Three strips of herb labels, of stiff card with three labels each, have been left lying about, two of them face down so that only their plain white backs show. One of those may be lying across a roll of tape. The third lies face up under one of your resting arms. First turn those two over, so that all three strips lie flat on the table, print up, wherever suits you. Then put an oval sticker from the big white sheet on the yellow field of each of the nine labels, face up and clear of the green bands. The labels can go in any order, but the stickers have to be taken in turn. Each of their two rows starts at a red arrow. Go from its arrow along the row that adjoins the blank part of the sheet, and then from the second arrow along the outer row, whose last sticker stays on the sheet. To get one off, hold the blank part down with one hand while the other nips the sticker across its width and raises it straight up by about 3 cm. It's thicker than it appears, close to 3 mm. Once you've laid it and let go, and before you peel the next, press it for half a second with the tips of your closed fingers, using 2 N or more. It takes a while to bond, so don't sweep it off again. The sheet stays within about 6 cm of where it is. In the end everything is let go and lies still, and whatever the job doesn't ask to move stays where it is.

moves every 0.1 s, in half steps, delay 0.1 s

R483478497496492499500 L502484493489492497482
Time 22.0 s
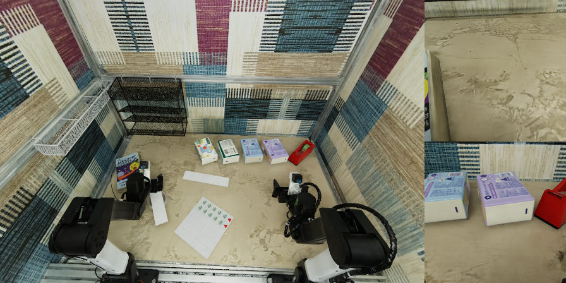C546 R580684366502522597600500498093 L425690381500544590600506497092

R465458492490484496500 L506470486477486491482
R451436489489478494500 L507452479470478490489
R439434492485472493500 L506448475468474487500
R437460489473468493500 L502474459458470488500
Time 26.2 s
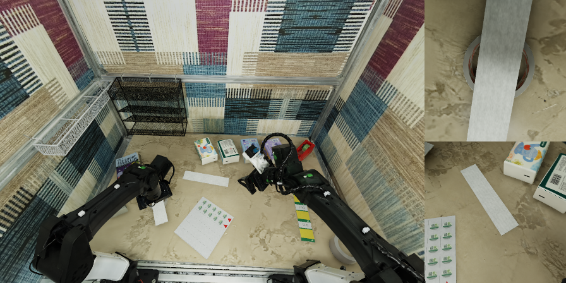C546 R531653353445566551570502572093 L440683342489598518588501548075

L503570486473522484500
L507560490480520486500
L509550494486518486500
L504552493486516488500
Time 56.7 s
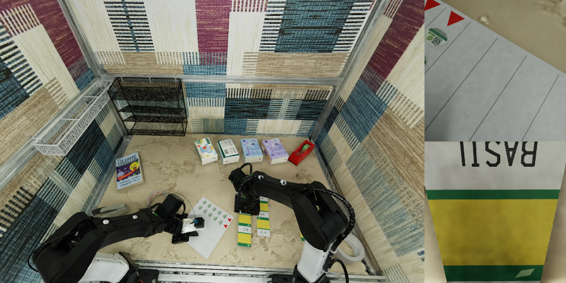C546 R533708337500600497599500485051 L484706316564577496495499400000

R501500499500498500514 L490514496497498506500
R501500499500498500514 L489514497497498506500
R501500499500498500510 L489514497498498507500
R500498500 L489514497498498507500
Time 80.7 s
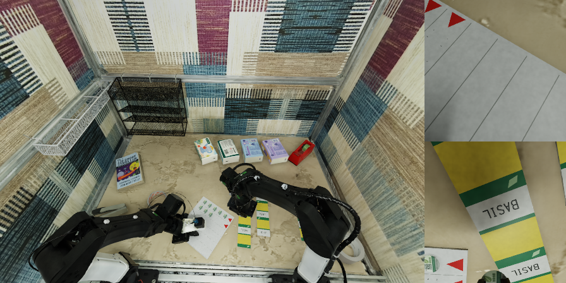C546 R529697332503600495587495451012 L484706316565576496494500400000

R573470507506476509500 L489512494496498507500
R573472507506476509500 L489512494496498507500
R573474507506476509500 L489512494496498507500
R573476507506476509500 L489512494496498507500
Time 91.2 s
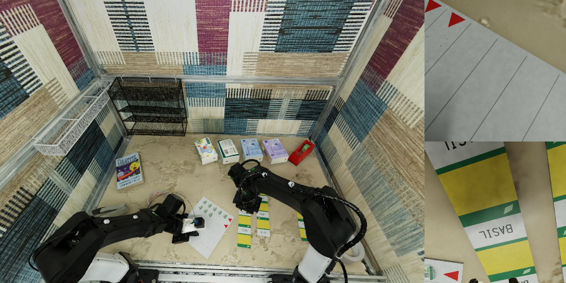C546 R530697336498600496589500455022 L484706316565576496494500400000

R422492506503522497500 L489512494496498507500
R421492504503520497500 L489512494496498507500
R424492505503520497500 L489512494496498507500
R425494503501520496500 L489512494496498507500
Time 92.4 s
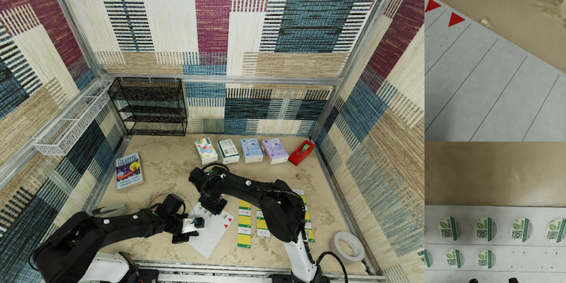C546 R497701337498600497581500441022 L484706316565576496494500400000

R486522503 L489512494496498507500
R493510507506502500500 L489512494496498507500
R497512506 L489512494496498507500
R500518503 L489512494496498507500
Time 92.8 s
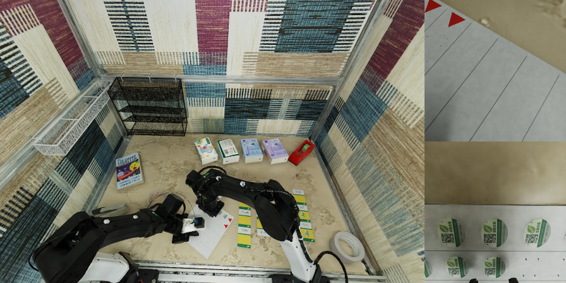C546 R495704337498600497581500441022 L484706316565576496494500400000

R503518500 L489512494496498507500
R504518499 L489512494496498507500
R506522497 L489512494496498507500
R506524497503502494500 L489512494496498507500
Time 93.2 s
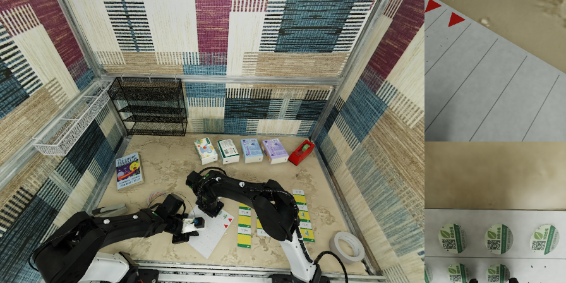C546 R495706337497600497581501441022 L484706316565576496494500400000

R506518497503502494500 L489512494496498507500
R503512500 L489512494496498507500
R503508500 L489512494496498507500
R503508500 L489512494496498507500
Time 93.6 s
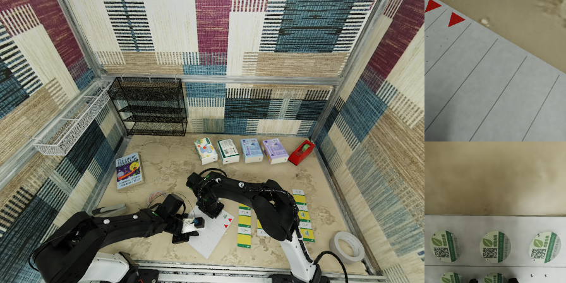C546 R495708337497600497580500441022 L484706316565576496494500400000

R503510500 L489512494496498507500
R503508500 L489512494496498507500
R504508501 L489512494496498507500
R504508499 L489512494496498507500
R504508499 L489512494496498507500
R503508500 L489512494496498507500
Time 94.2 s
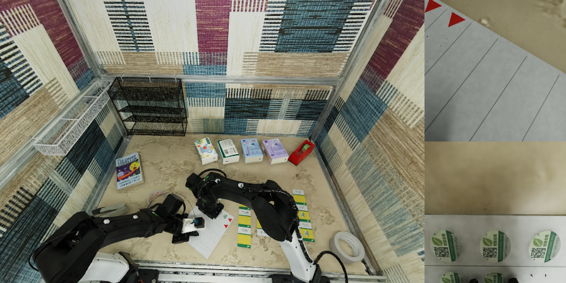C546 R495708337499600499580500440022 L484706316565576496494500400000

R503508500 L489512494496498507500
R503508500 L489512494496498507500
R503506500499500499486 L489512494496498507500
R500502500499500499486 L489512494496498507500
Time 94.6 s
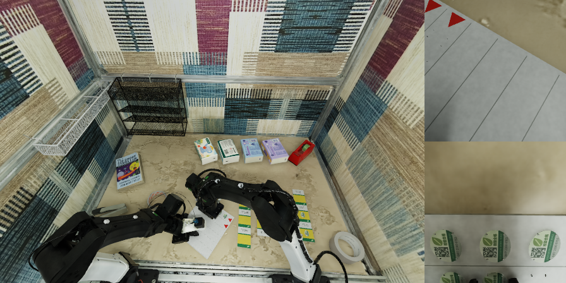C546 R495708337499600499580501440019 L484706316565576496494500400000

R501490499497500497492 L489512494496498507500
R501476499 L489512494496498507500
R500454500 L489512494496498507500
R499430501 L489512494496498507500
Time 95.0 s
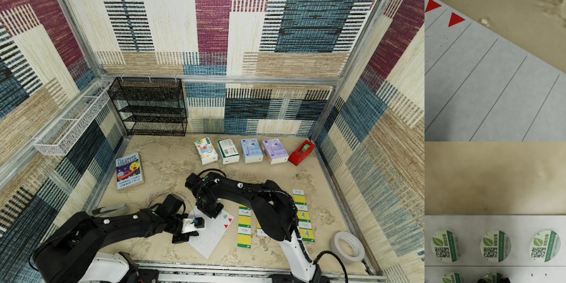C546 R495708337500600498580499440012 L484706316565576496494500400000

R497418503500500503505 L489512494496498507500
R496416501 L489512494496498507500
R528432500500494503500 L489512494496498507500
R557442504500490503500 L489512494496498507500
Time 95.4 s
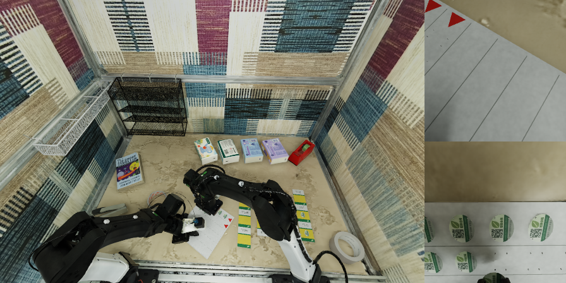C546 R494702337501600498580498440012 L484706316565576496494500400000

R579444510501486504500 L489512494496498507500
R589444517503484506500 L489512494496498507500
R585446521506482509500 L489512494496498507500
R578452520506480509500 L489512494496498507500
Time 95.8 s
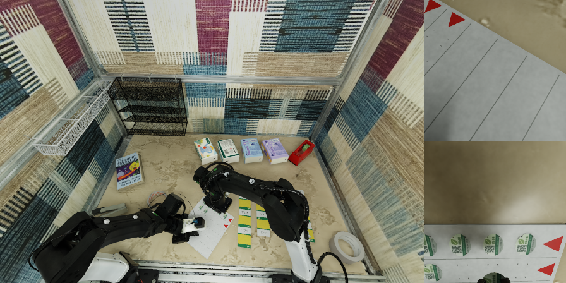C546 R506700338503600495582495443012 L484706316565576496494500400000

R576456518506478509500 L489512494496498507500
R575458519506478509500 L489512494496498507500
R578460520507478510500 L489512494496498507500
R578460520507478510500 L489512494496498507500
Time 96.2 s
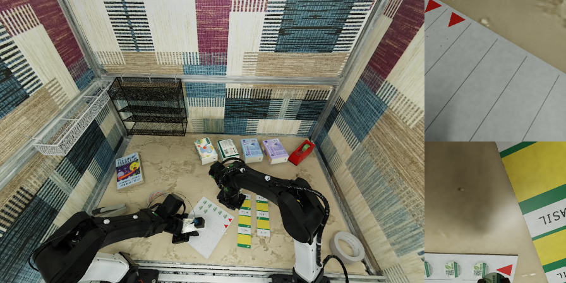C546 R519698340503600495585495448012 L484706316565576496494500400000

R576462518507476510500 L489512494496498507500
R575464519507476510500 L489512494496498507500
R573466518506476509500 L489512494496498507500
R573468518507476507500 L489512494496498507500
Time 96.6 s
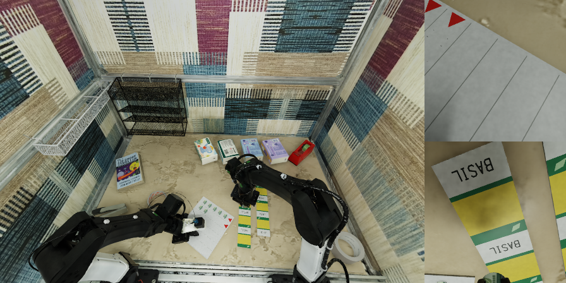C546 R533697342503600494588495453012 L484706316565576496494500400000

R573468518508476509500 L489512494496498507500
R576470515508478509500 L489512494496498507500
R576470518508478509500 L489512494496498507500
R576472518508478509500 L489512494496498507500
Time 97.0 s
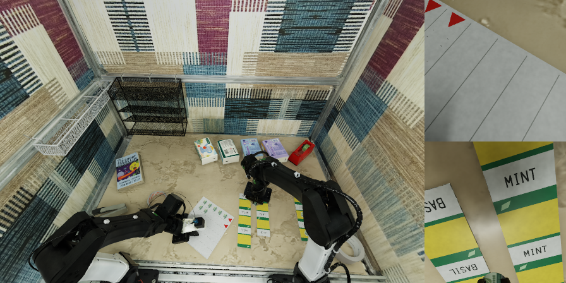C546 R546697344502600493591495459012 L484706316565576496494500400000

R573474518508476509500 L489512494496498507500
R575474517507476507500 L489512494496498507500
R573474518510476507500 L489512494496498507500
R572474517510476507500 L489512494496498507500
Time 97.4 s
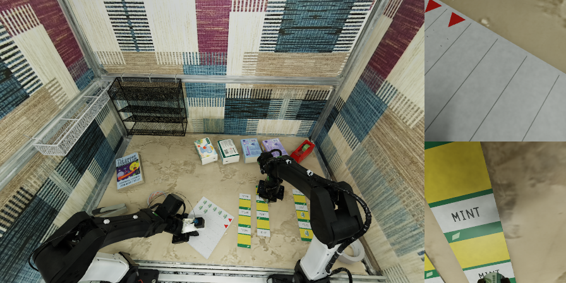C546 R560697346502600493593496464012 L484706316565576496494500400000

R573476515510476507500 L489512494496498507500
R573476518510478507500 L489512494496498507500
R573478518508478506500 L489512494496498507500
R572480519508478506500 L489512494496498507500
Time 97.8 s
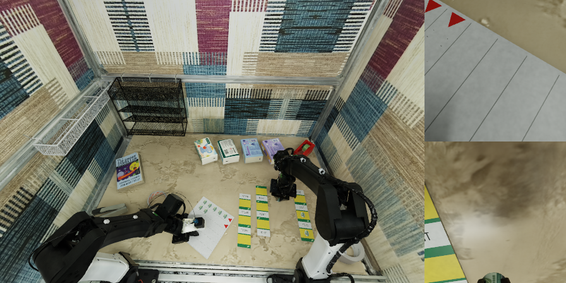C546 R573698348501600493595497469012 L484706316565576496494500400000

R572482522508476506500 L489512494496498507500
R573484527508476506500 L489512494496498507500
R575484531510478504500 L489512494496498507500
R574484534511478506500 L489512494496498507500
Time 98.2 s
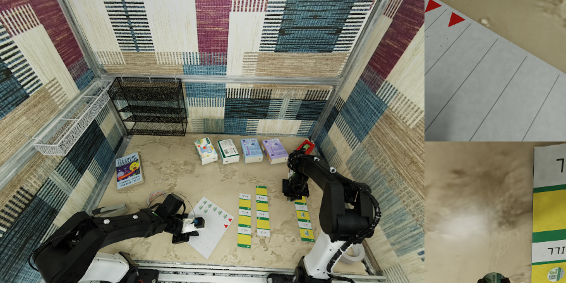C546 R585699349500600492597498475012 L484706316565576496494500400000

R573482532511478506500 L489512494496498507500
R567482532510480504500 L489512494496498507500
R550480529511482503500 L489512494496498507500
R527492524511484503500 L489512494496498507500
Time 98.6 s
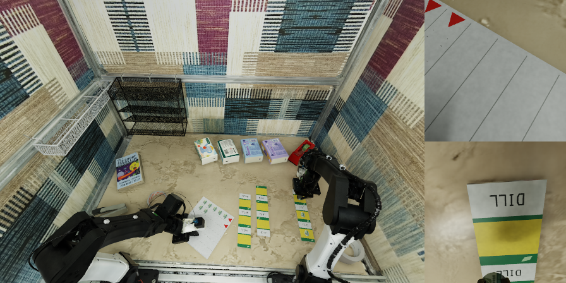C546 R597700351500600492598499480012 L484706316565576496494500400000

R510500519510488504500 L489512494496498507500
R504504516510492504500 L489512494496498507500
R501508510507494504500 L489512494496498507500
R500508506507496504500 L489512494496498507500
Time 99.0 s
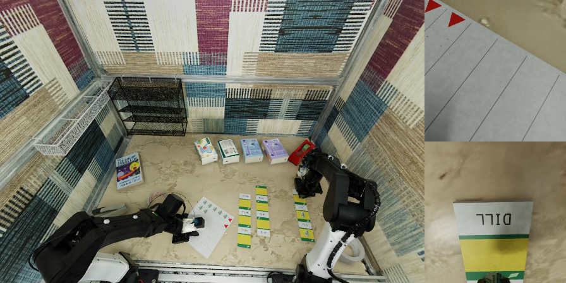C546 R600702353500600494599499484012 L484706316565576496494500400000

R498506507507496504500 L489512494496498507500
R498506507507496504500 L489512494496498507500
R500500508507496504500 L489512494496498507500
R500500508507496504500 L489512494496498507500
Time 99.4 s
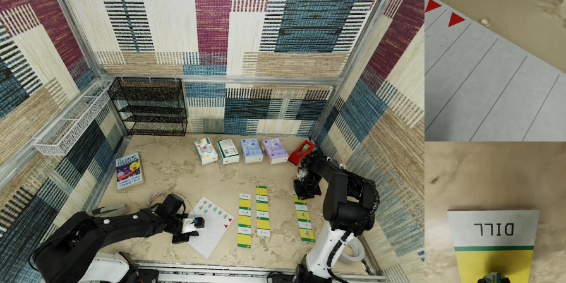C546 R600706353500600494599499485012 L484706316565576496494500400000

R498500507507496504500 L489512494496498507500
R500498506507498504500 L489512494496498507500
R499494504506498506500 L489512494496498507500
R498490507506498506500 L489512494496498507500
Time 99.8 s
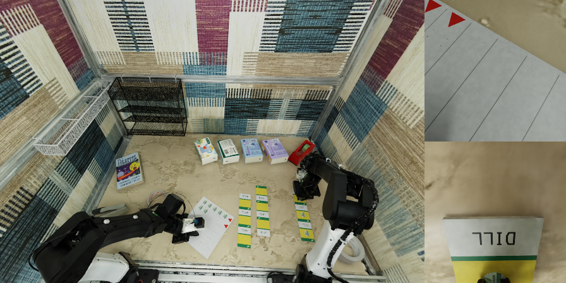C546 R600707353500600494599499485012 L484706316565576496494500400000

R498488507506498506500 L489512494496498507500
R498488507506498506500 L489512494496498507500
R498488507506498506500 L489512494496498507500
R500488506506498503500 L489512494496498507500
R500488506 L489512494496498507500
R500490506 L489512494496498507500
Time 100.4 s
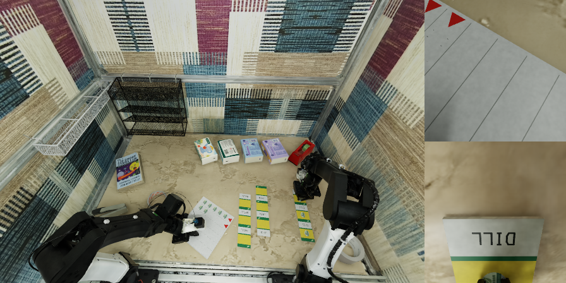C546 R600707353499600495599500485012 L484706316565576496494500400000

R497490506 L489510494496498507500
R500490506 L489512494496498507500
R500490506 L489512494496498507500
R501490504 L490510496497498506500
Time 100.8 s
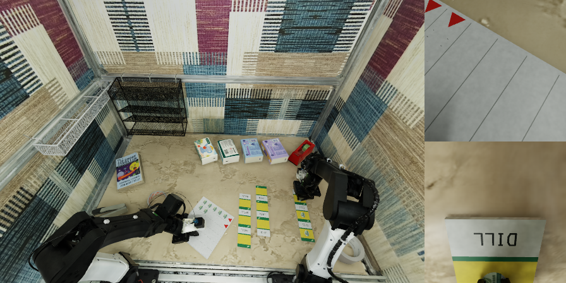C546 R600707353499600495599501486012 L484706316565576496494500400000

R501490504 L490510496496498507500
R500492503 L489512494496498507500
R500496503 L489512494496498507500
L490510496496498507500
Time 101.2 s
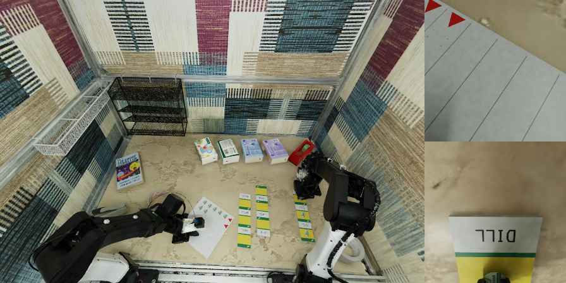C546 R600706353499600496599501486012 L484706316565576496494500400000

L490510496496498507500
L489512494496498507500
R500506500500500500514 L490510496497498506500
R500510500499500501512 L490510496497498506500
R500482500499500501507 L490512496496498507500
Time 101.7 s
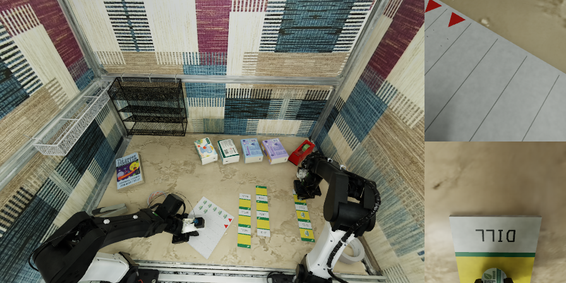C546 R600706353499600497599500486020 L484706316565576496494500400000

R499452499 L489512494496498507500
R501456499 L489512494496498507500
R500468494 L489512494496498507500
R497498486 L489512494496498507500
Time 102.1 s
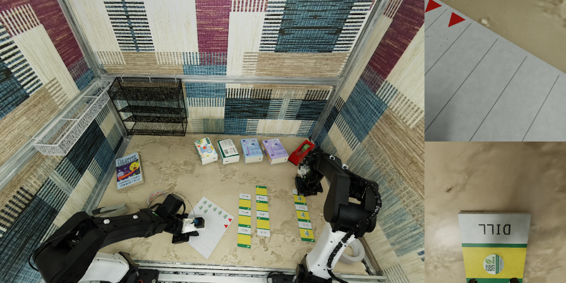C546 R600701356499600499599500486024 L484706316565576496494500400000

R496518484494500503500 L489512494496498507500
R496530487 L489512494496498507500
R497538489 L489512494496498507500
R499536487 L489512494496498507500
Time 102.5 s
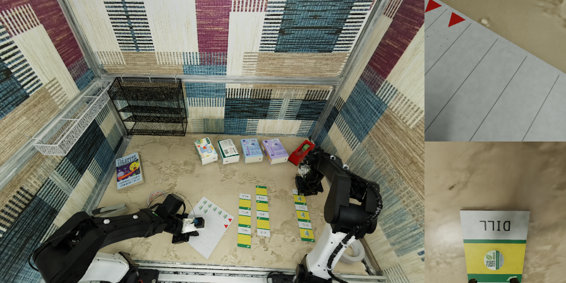C546 R600701355499600499599501486024 L484706316565576496494500400000

R497534489496500501477 L489512494496498507500
R499538487493500501477 L489512494496498507500
R496540484493500501492 L489512494496498507500
R496542484493500501500 L489512494496498507500
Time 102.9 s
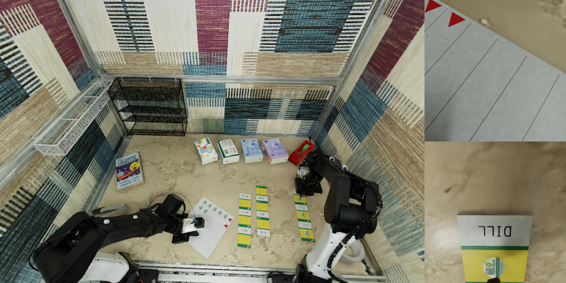C546 R600703355500600500599500486000 L484706316565576496494500400000

R497546483491500503500 L489512494496498507500
R497542483491500503500 L489512494496498507500
R497536486491500503500 L489512494496498507500
R496534484491500503500 L489512494496498507500
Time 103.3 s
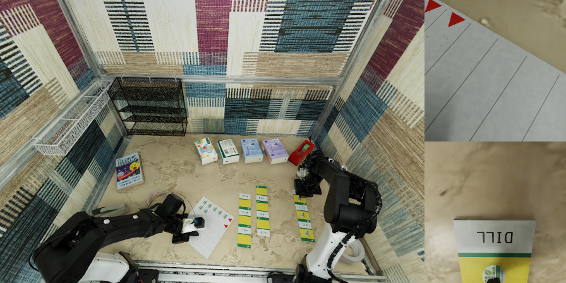C546 R600705355500600500599500486000 L484706316565576496494500400000

R496532484491500503500 L489512494496498507500
R496532482489500503500 L489512494496498507500
R496530482489500503500 L489512494496498507500
R496526484491500503500 L489512494496498507500
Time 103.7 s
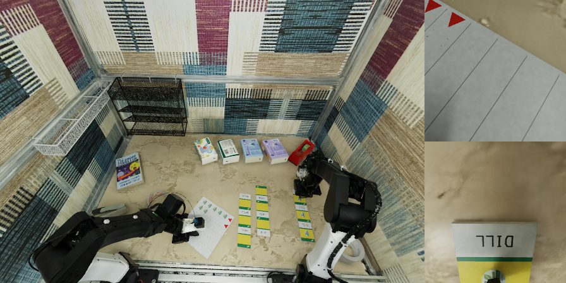C546 R600706355499600500599500486000 L484706316565576496494500400000

R499516487493500501500 L489512494496498507500
R499514487 L489512494496498507500
R497514489493500501500 L489512494496498507500
R497514489 L489512494496498507500
R499514487 L489512494496498507500
R499514487 L489512494496498507500
R497514489 L489512494496498507500
R497514489 L489512494496498507500
R497514489 L489512494496498507500
R500486494 L489512494496498507500
R500456500 L489512494496498507500
R501434501 L489512494496498507500
R503418503 L489512494496498507500
